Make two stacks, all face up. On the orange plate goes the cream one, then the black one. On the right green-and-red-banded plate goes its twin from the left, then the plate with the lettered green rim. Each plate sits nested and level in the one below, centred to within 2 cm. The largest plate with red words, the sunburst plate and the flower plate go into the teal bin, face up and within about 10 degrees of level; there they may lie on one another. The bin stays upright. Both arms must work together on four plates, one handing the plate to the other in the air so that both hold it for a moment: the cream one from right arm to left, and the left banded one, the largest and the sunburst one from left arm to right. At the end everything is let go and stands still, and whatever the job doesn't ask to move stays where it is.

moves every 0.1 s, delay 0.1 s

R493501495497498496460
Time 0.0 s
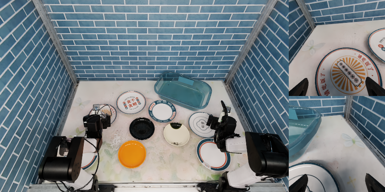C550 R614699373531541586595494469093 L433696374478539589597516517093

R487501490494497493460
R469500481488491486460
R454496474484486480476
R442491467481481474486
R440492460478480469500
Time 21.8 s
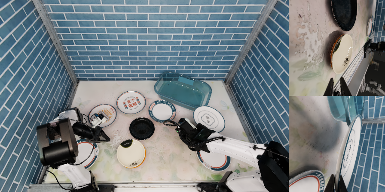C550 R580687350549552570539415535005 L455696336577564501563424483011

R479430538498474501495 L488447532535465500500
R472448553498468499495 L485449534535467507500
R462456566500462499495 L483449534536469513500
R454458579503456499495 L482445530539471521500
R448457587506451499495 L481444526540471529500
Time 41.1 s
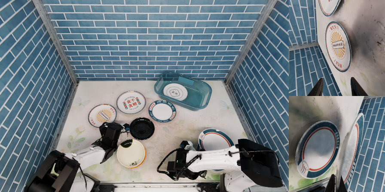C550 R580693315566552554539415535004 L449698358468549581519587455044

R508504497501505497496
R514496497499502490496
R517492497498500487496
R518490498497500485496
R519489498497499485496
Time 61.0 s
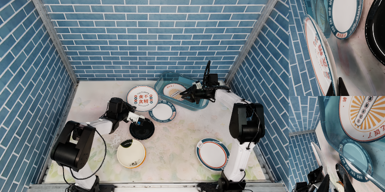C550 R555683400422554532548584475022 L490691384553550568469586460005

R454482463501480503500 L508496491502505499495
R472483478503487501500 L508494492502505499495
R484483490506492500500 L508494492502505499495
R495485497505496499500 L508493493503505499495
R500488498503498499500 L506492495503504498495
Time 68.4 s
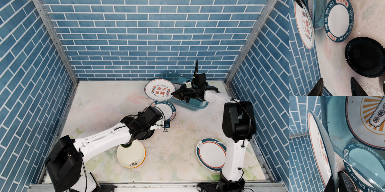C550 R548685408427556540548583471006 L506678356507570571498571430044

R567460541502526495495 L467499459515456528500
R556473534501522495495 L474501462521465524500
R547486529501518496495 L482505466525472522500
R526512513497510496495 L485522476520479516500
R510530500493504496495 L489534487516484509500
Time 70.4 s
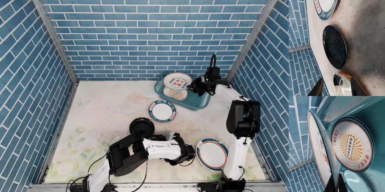C550 R572685421447564555542577451006 L514699339458556571529583453044

R500493501 L500498500
R500493500 L501498500
R500493500 L502499500
R500493500
R500495500
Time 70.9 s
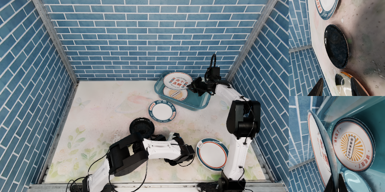C550 R572684421447564556542577452006 L513699339457554572527584453044

R500498500
hold
hold
hold
R501509500500500499495 L501507504500500499486
R502518500500499498495 L501514508500500498486
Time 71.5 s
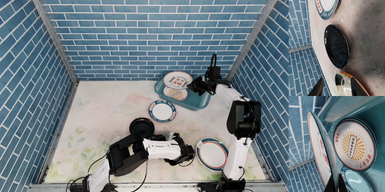C550 R571683421447563557542578453006 L513699339457554572527584453041

R502533499 L498527513500500498492
R503547497498498497495 L495538517
R502555497497499497495 L494540520
R502558498497499498495 L495537520
R501556500496500498495 L497524520501501498500
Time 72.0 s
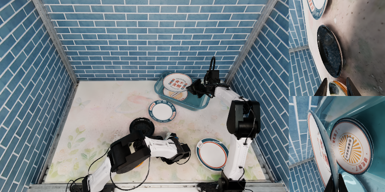C550 R571688420447562558544578457006 L510709343457555572529584453031

R502556499495500499495 L498513521502502497500
R501547499494501500495 L498505522503501497500
R501538499495501500495 L498499522503501496500
R500532498495501500495 L496498518501501499500
R500531497494501500495 L493500512499501502500
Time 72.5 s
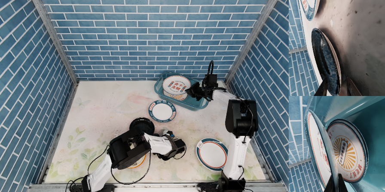C550 R571695421447561559545579458006 L507714350457554572529584454031

R501533496493501500495 L495500507
R501534495493502500495 L497500504
R501534495493502500495 L499500502
R501531494493502500495
R502523496494502500495
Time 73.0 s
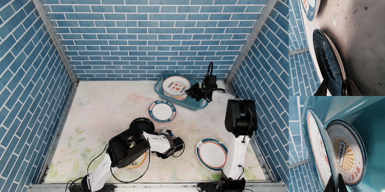C550 R571699421447562558545579457006 L506714352457553573526585454030

R502510499497501500495
R502499501
R501498501
R501498501
R501498501
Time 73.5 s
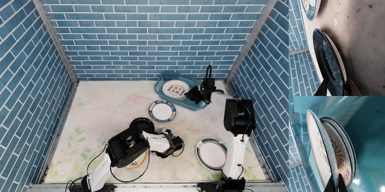C550 R571704420447564556544577454005 L505714352456553573526585454030

R501498501
R501498501
R501498501
R501498501
hold
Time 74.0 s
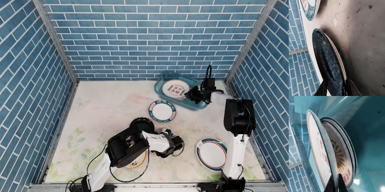C550 R571703420447564556544577454005 L505714352457554572527584453030

hold
hold
hold
hold
R500503498499500500514 L501500500501500499470
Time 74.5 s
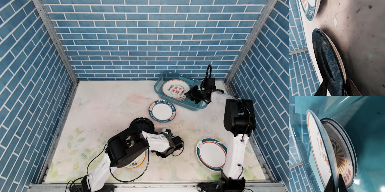C550 R572703421447564556544577454005 L505714352457554572527584453030

R500507496497500499514 L501500500501500499469
R505500490497500499511 L501498500501500500488
R510494483496500499500 L500497501
R514490475496499500500 L501484503503500501500
R518483468496498501500 L501471504504500501500
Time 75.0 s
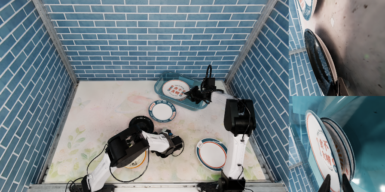C550 R572704419448565555544576452018 L506715352457556571528583452005

R518476466497497501500 L496462490502501499496
R515472466498497501500 L493455477501502497496
R509465468500493498500 L482462453497504497496
R504459470502491496500 L473475433493506500496
R493464467512480486500 L465489422490506502496
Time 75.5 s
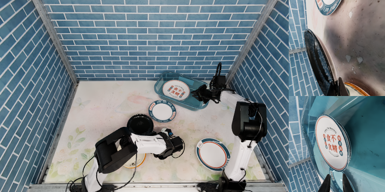C550 R580692412448564556545576454018 L503701343463557573530582451005

R484469465522470477500 L462495422490506503496
R479479461531462468500 L464496432491504503496
R477491458535458462500 L466496442493502504496
R477500460538456458500 L479498463496500501496
R481500465541456456500 L488501477498500499496
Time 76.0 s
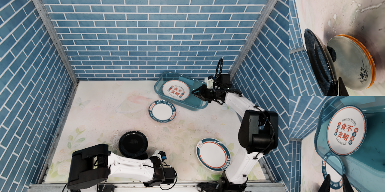C550 R576679402446562557572569492018 L494698317472565571524576440005

R483500468543457455500 L493502490
R482500468544457455500 L494502496
R481502468545458454500 L495501498
R481505468545458454500 L495501498500499503496
R482509468545459453500 L495501498500499503496
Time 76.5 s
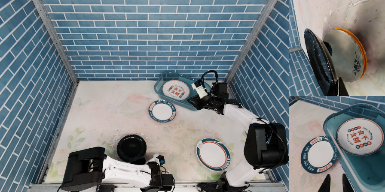C550 R566679388446560559577507564018 L492698312474567570526574439005

R483512469545460453500 L495501498500500503496
R483516470545461452500 L495501499500500504496
R484518471546462452500 L495501499500500504496
R484523473546464453500 L496501500500500503496
R484527475546466454500 L498501500
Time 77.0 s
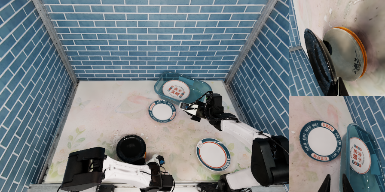C550 R558684375445556562522438575018 L491698312473566570526575439005

R485534482539472462500 L499502500
R486539489533479469500
R491533498522487481500
R495529502512494489500
R500515503507498495500
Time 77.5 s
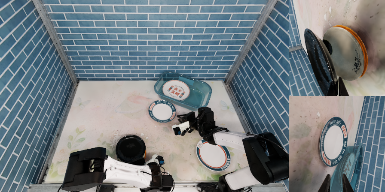C550 R552696369444552565474415546018 L491698312472566570525575439005

R501508500505500498500
R502509496
R503513493
R503517491497500497500
R503519490496501497500
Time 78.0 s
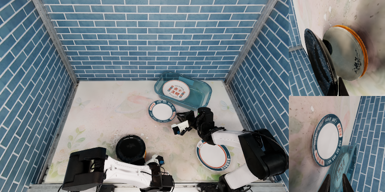C550 R551695372444546569472411537018 L491698312472566570525575439005

R503517492496501497500
R502510495497500498500
R501503499
hold
hold
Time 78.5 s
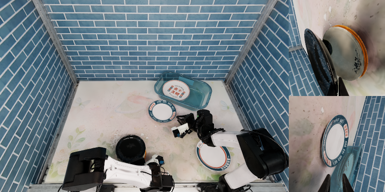C550 R552699370445550567470413539018 L491698312472566570525575439005

R498506502500501501511 L502508500501500500496
R496511504501501501511 L503516501502500500496
R492522509501501501506 L503526501
R490528513501502502500 L503531502503499498496
R488525517502502503500 L504526502503499496496
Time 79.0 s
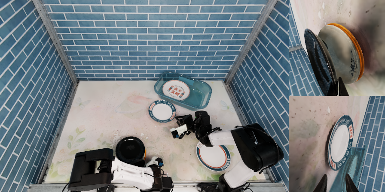C550 R551704370446551567468414541029 L490703311470565570521576439005

R486515521504502504500 L506521502503500495496
R485498525507502505500 L507510502502500494496
R484491526507502505500 L507504502502500494496
R486493521503502503500 L506500502502500496496
R486494520501502503500 L505500502501500496496
